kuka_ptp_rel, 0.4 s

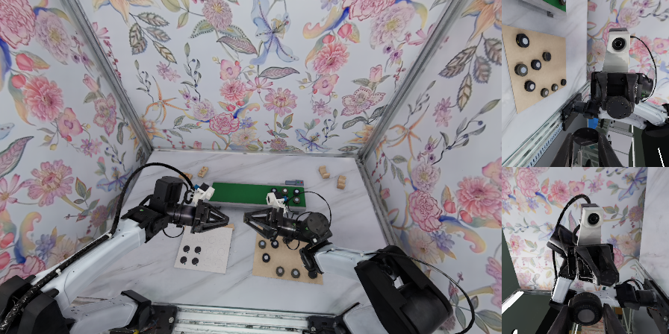R joints 30 90 27 74 -52 103, 243 -12 240, 13 98 14, -4 15 -99, 30. L joints -20 73 48 -18 60 -52, 239 68 223, 7 -94 -35, 3 -35 94, 24. Camera -44 -36 809, 65 4 -76, 6 -100 -1

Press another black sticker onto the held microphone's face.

R: GRIP(19.0)
L: PTP_REL {A1 -0.29, A2 1.30, A3 -4.80, A4 15.75, A5 2.97, A6 -10.87}
L: GRIP(19.7)
